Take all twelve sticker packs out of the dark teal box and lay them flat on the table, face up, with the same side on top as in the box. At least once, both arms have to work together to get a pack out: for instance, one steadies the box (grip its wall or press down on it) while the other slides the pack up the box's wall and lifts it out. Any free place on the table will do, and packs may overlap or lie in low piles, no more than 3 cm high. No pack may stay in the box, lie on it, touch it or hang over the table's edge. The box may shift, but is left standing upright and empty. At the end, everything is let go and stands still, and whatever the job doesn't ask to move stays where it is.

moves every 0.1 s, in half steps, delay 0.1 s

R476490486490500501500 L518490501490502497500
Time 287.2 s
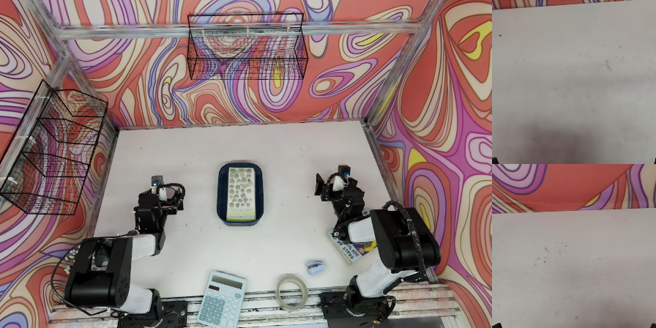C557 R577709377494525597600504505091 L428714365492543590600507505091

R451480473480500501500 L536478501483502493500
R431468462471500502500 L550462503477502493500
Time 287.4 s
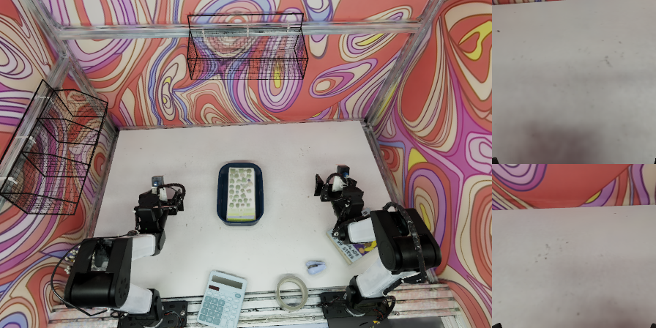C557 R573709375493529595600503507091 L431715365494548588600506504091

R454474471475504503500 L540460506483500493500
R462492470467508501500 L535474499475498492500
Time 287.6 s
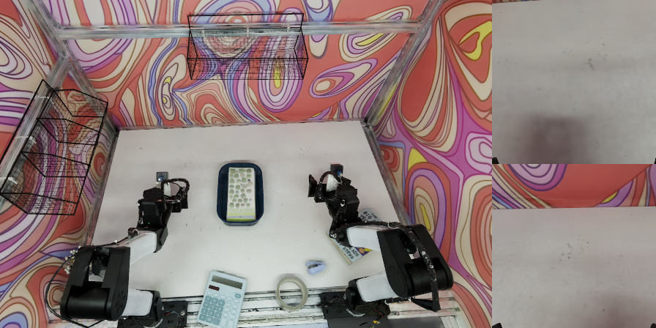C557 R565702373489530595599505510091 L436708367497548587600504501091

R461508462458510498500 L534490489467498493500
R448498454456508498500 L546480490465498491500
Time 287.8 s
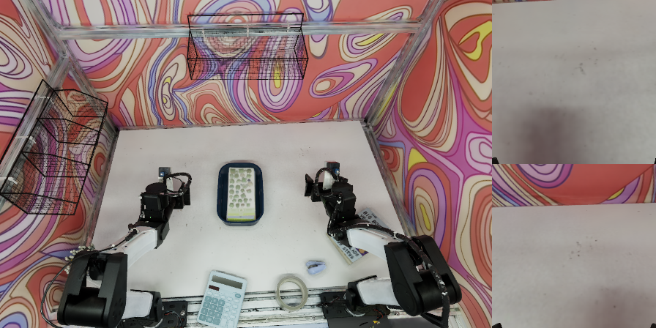C557 R562703371490539592600505508091 L438709366498556583600503501091

R461490464468508499500 L535474493475498492500
R467496463466510499500 L534474491473498492500
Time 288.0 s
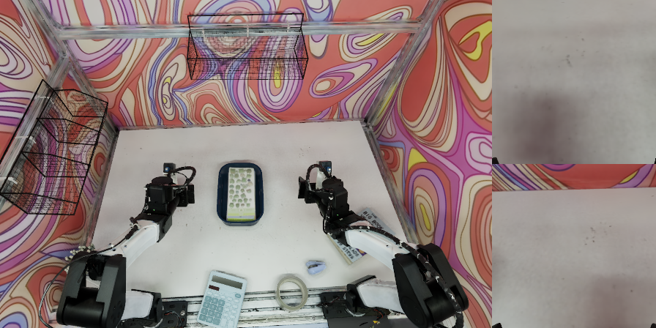C557 R555699368488545589599506510091 L443706367501560580600500499091

R464504456462512499500 L537478485469498493500
R447494450460510498500 L548468489467498491500
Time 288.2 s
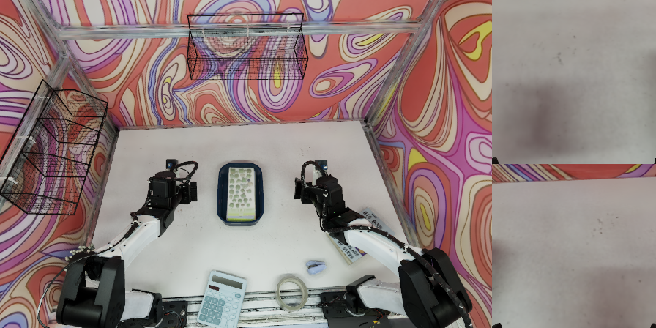C557 R553701365490553584599506508091 L445705367502566575600498499091

R463488462472508500500 L536478491475498494500
R467498461470510498481 L534492487471496494500
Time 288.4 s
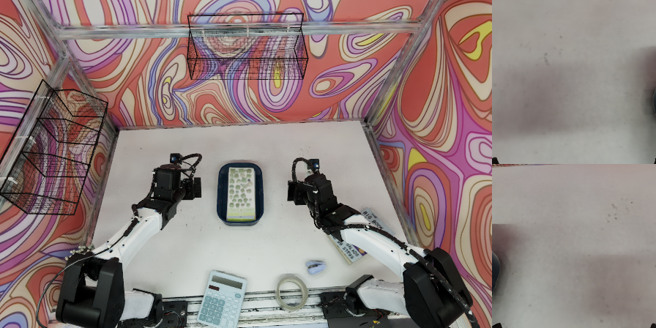C557 R545697362487558580599508510091 L450699368505568573600496498091

R466510455466512495481 L537502481464498495500
R445506450464510495490 L550490487463500493500
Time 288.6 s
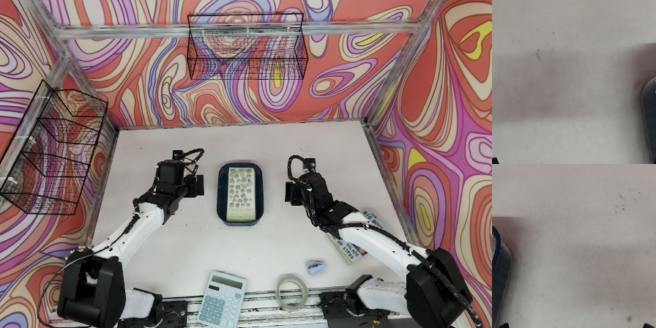C557 R543698360489564576599508508072 L453700367505574567600495499091

R459502462474508498500 L538484489473500494500
R467508461474510496480 L540488486473500494500
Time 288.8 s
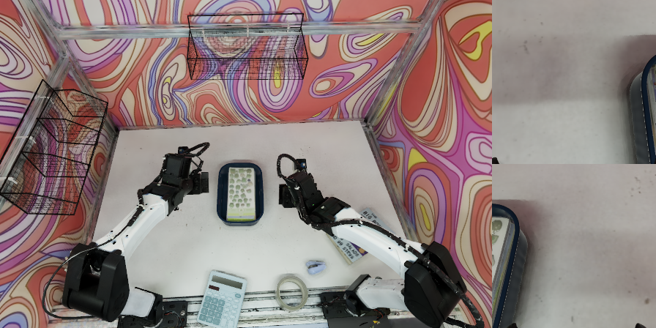C557 R535697356487569571599509509072 L457697368507577563600493498091

R466514459472512496480 L545496480467500493500
R446510454470510496490 L559492486465502491500
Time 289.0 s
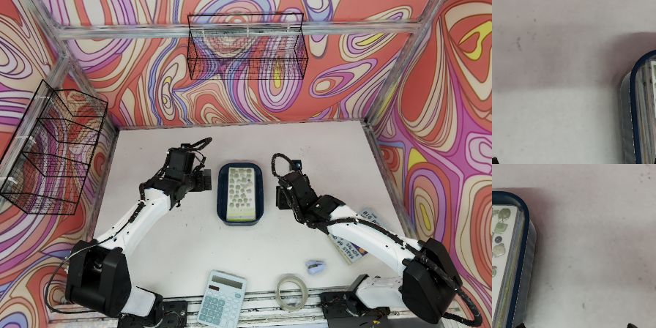C557 R533699354489574566599509507053 L459697368507581558600492499091

R457504463478508497500 L546492486471500492500
R461506462476510497479 L545494482471500492500
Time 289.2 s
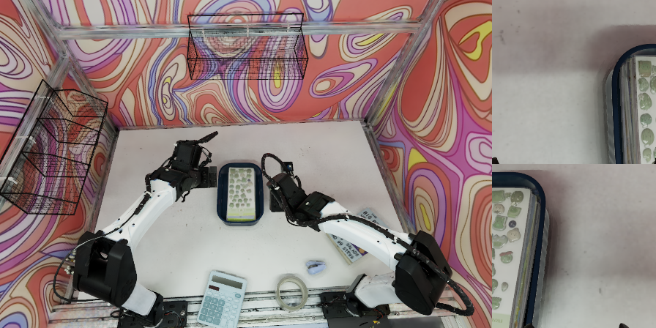C557 R526699350488578561599509507053 L465695369510584553599489498091

R460510458474510496479 L550498479467500493500
R442510455470508498489 L561496483465502491500
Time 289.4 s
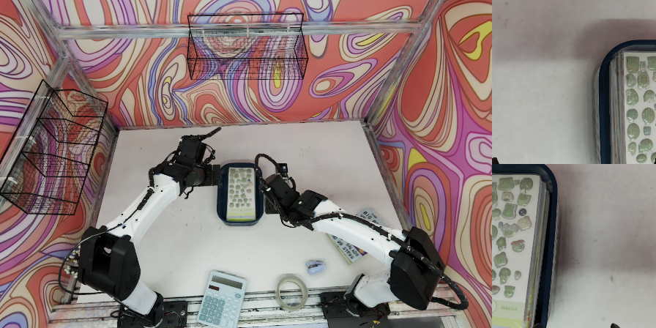C557 R523700348490581557599509505032 L467695368511587548599488499091

R455510459476506499500 L549496483471502494500
R484508471482506497500 L552500477467502493500
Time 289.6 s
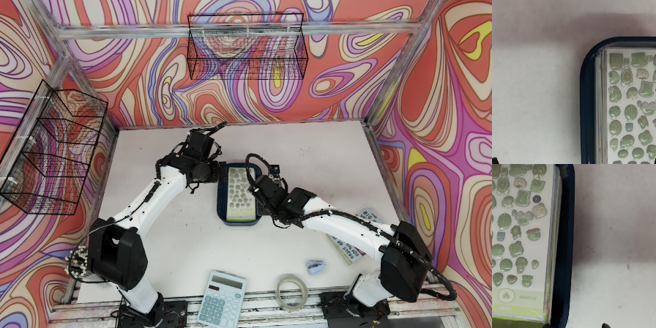C557 R516700345489584553599510505032 L473694369514589542599485498091

R507504483488506496500 L556502476463502493500
R508500489494504497500 L563500481463502491500
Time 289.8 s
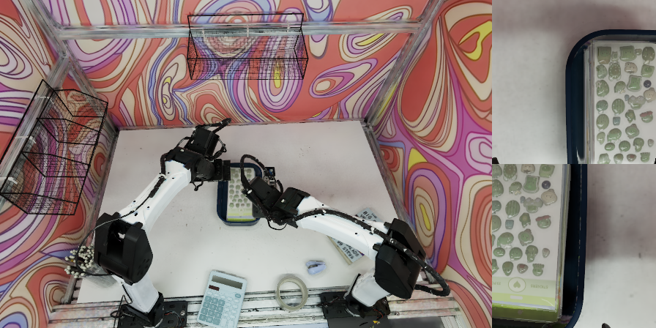C557 R516701344490586550600509503032 L477694369516592536599484499091

R505496495 L544504476471502494500
R504496499 L533504470472500496500
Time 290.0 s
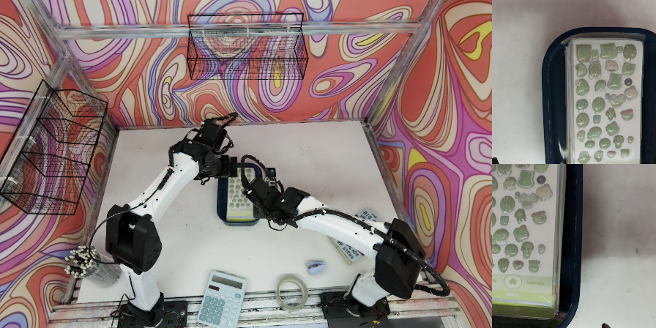C557 R517701343491586550600509503032 L482693370519593531598481499091

R504496499 L526502473474500496500
R502496498 L531500482476500497500
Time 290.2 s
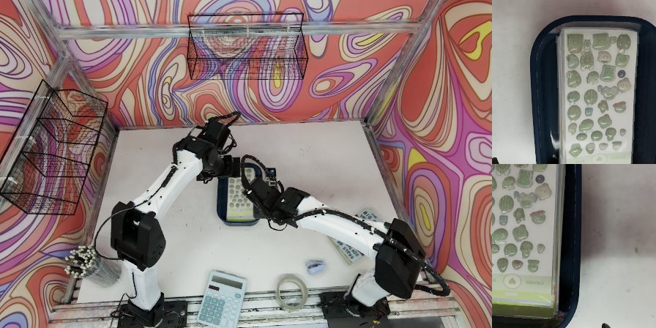C557 R517701343491587549600509502032 L484693369519595526598480500091

R502496500 L531502482478500497500
L525504477478500497500
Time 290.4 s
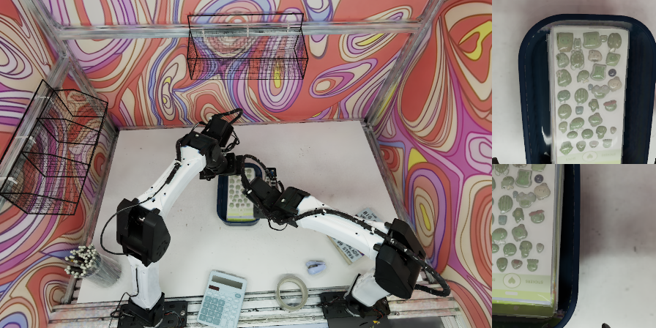C557 R517701343491587549600509502032 L486693369521595523598479500091

L522504477480500497500
L519502481482502497500
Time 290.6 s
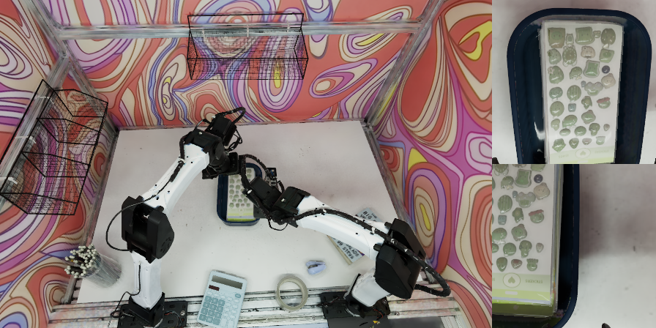C557 R517701343492587549600508502032 L488693368522596520598478501091

L519502482484502498500
L521502483484502500500
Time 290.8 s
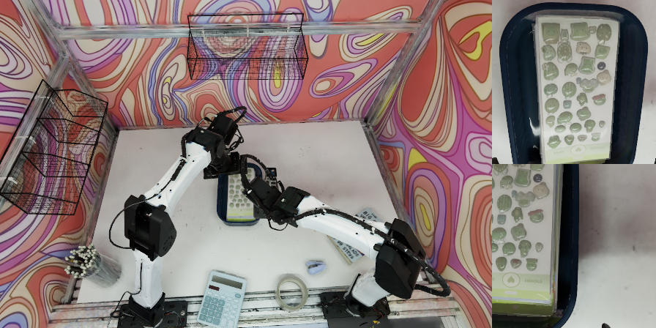C557 R517701343492587549600508502032 L489693369522596518597477501091

L515504482486500500500
L509504483488500500500
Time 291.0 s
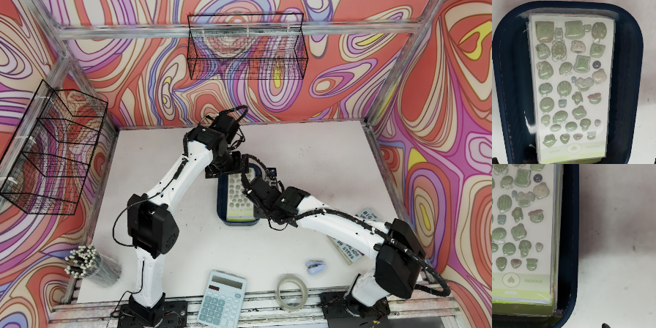C557 R517701343492587549600508502032 L491693369523596516597477501091

L503504482490500501500
L500502486492500501500
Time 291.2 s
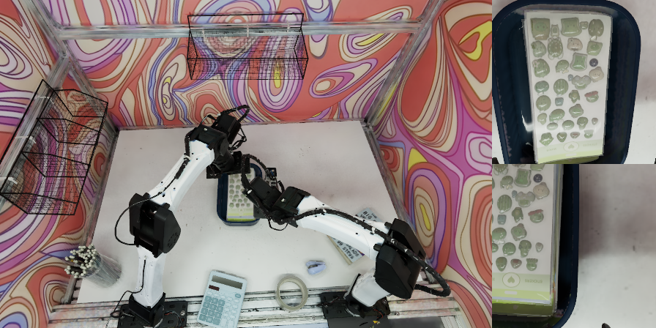C557 R517701343492587549600508502032 L491693368523596515597477501091

L502502488492500501500
L502502488494500501500
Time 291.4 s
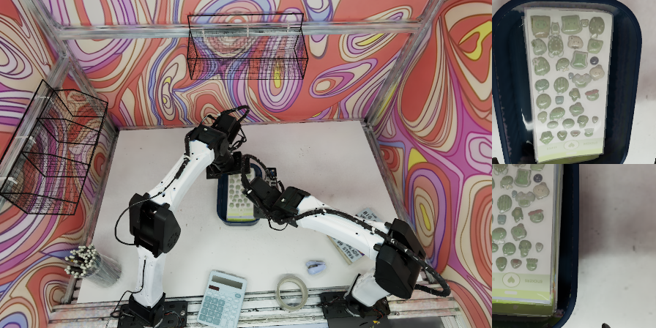C557 R517701343492587549600508502032 L491693367523596514597477501091

L501502490
L501504492
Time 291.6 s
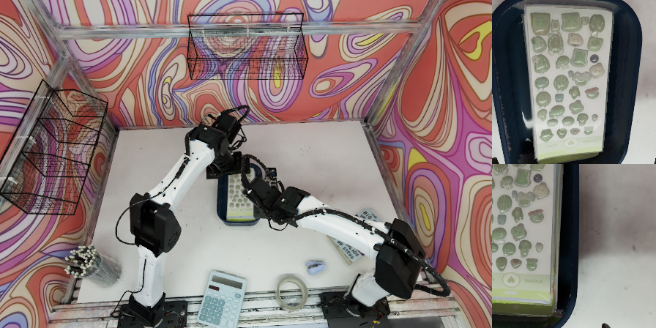C557 R517701343492587549600508502032 L491693367523596513597477502091

L501502494
hold
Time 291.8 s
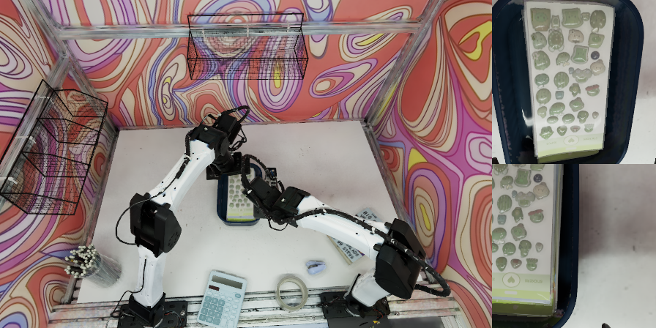C557 R517701343492587549600508502032 L491693366523597512597477502091

hold
hold
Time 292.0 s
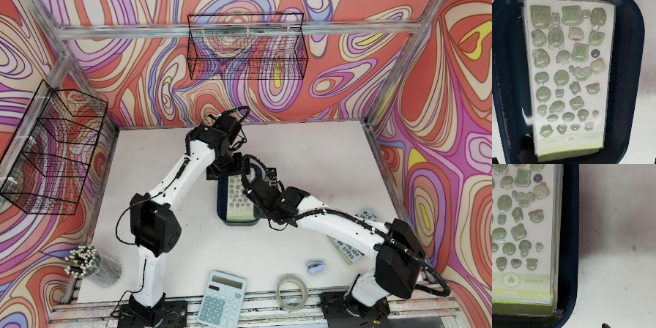C557 R517701343492587549600508502032 L491693366522597512597477502091

hold
R496522516 L503530505494502499500
R493546531500502500500 L505560507488504500500
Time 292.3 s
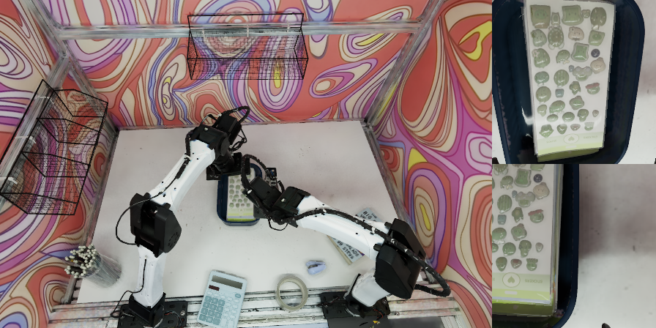C557 R517701343492587549600509502032 L491694366523597512597477502091

R492568543 L507588509484506500500
R497562536 L505578509486504500500
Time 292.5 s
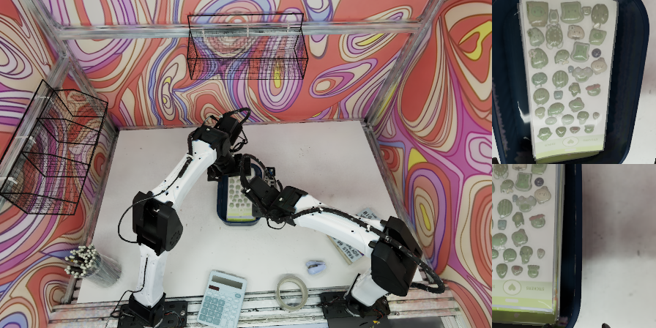C557 R516705347492587550600509500032 L492700366522597507597477502091

R498562530 L503576507488506498500
R494560527 L505572511490508497500
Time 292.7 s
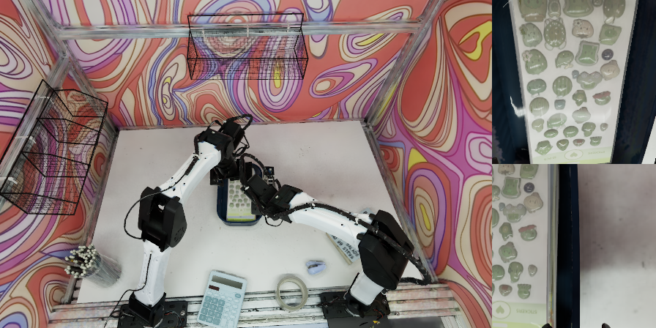C557 R516709349493587549600508499032 L493706366522598502598478503091

R494562527 L502572512490508497500
R497562522498498500491 L501574510494506499500
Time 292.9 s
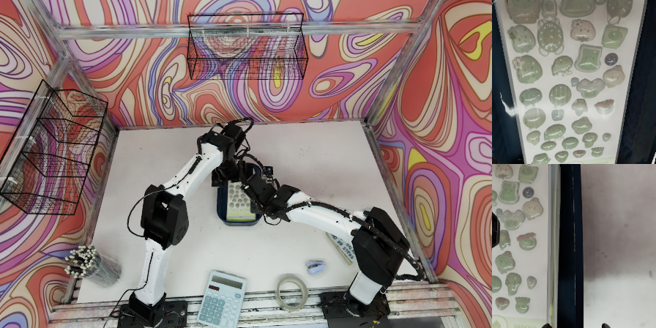C557 R515713352493586550600509499032 L494711367523597499597477501091

R500556516498498500491 L497570508
R501538508498498500495 L499554506
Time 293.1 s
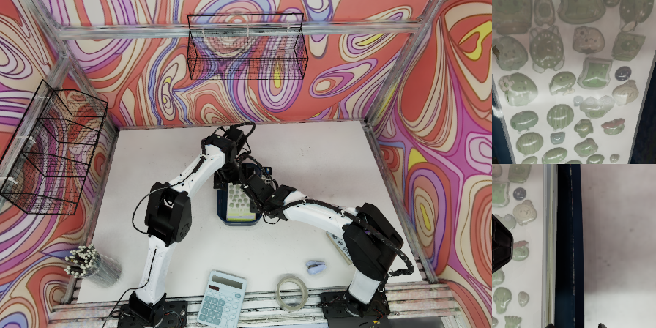C557 R515717354493586550600509499023 L495717366522597497598478501091

R502526500 L503544508
R505518497 L505534511
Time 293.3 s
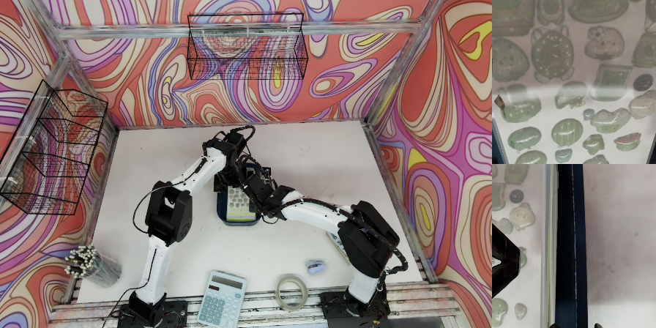C557 R514718355493586550600509499023 L495720367522597497598478501091

R507516493 L505526507503500496500
R507518493496496497477 L505516505501500492500
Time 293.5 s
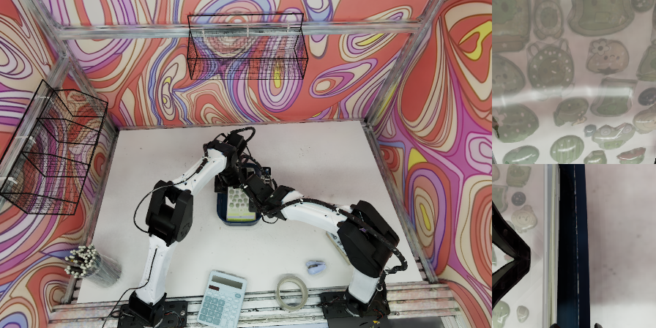C557 R514718355492586550600510499023 L495722367523597498597477501091

R507518491496496497477 L506510501500500488500
R507516493496496497493 L512500502499500482500
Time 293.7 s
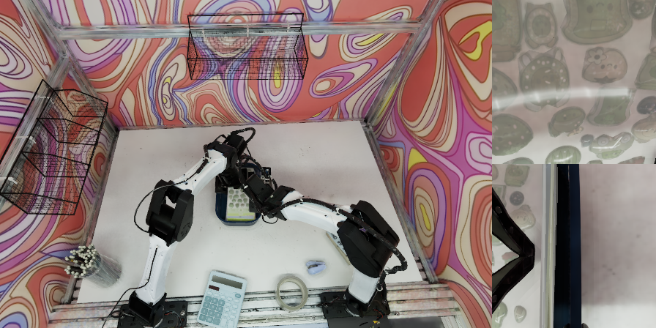C557 R514718355492586550600510499006 L496723367524597498597476501091

R507514491496496497494 L518492501499500476500
R507514491496496497494 L522478501501502466500
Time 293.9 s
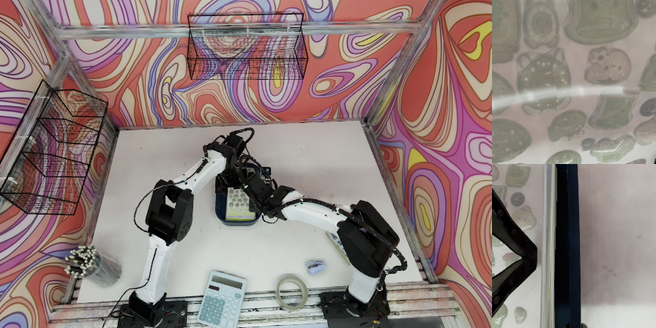C557 R514718355492586550600510499006 L496723367527596497596473502091

R507514491496496497494 L524464501502502458500
R507514491 L526452502503502448500
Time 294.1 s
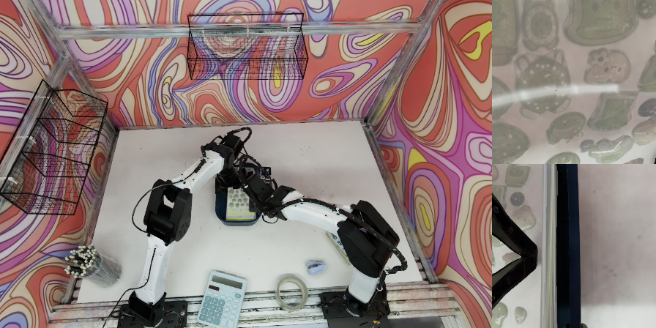C557 R514718355492586550599510499006 L496723367533594497594467503091

R507514491496496497494 L530442500505504440500
R507514491496496497494 L530434500505504434494
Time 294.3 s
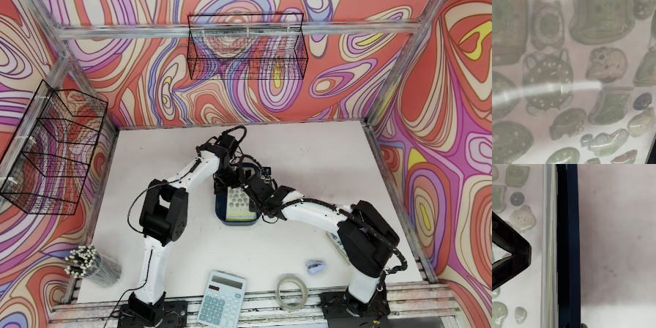C557 R514718355492586550599510499006 L496721367541591497591459503091

R508514489497498495494 L533430499504504428494
R508514489497498495494 L533434499503506422477
